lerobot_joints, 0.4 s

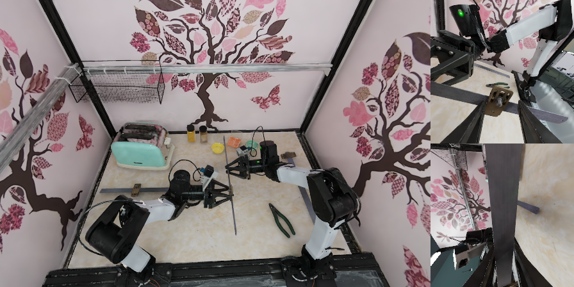R joints 19 105 59 15 -67 62, 350 -24 167, 2 98 -20, -2 -20 -98, 27. L joints -32 88 31 50 57 -17, 229 -4 184, 2 -100 -8, -92 -5 39, 50. Camera -147 64 889, 67 -3 -74, -3 -100 2
{"right_j1.pos": 19.0, "right_j2.pos": 105.3, "right_j3.pos": 59.2, "right_j4.pos": 14.6, "right_j5.pos": -67.2, "right_j6.pos": 61.7, "right_grip.pos": 30, "left_j1.pos": -31.7, "left_j2.pos": 88.1, "left_j3.pos": 30.6, "left_j4.pos": 50.1, "left_j5.pos": 57.2, "left_j6.pos": -17.2, "left_grip.pos": 55}

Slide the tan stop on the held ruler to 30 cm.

{"right_j1.pos": 19.1, "right_j2.pos": 105.3, "right_j3.pos": 59.2, "right_j4.pos": 14.6, "right_j5.pos": -67.2, "right_j6.pos": 61.7, "right_grip.pos": 0, "left_j1.pos": -31.0, "left_j2.pos": 88.7, "left_j3.pos": 30.8, "left_j4.pos": 51.8, "left_j5.pos": 57.5, "left_j6.pos": -18.8, "left_grip.pos": 56}
